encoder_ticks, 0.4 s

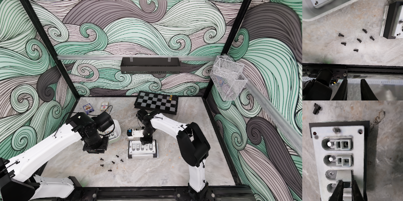R joints 40 110 83 -58 -16 -49, 260 -27 85, -10 26 -96, 99 1 -10, 13. L joints -39 76 76 -90 0 -42, 156 177 200, 0 1 -100, 4 -100 -1, 20. Camera -123 -65 854, 69 -1 -72, 0 -100 1
2502,3302,2993,1390,1871,1493,13,1607,2917,2908,1026,2044,1572,20

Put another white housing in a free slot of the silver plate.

2533,3314,3014,1373,1940,1516,0,1607,2917,2908,1026,2044,1572,20
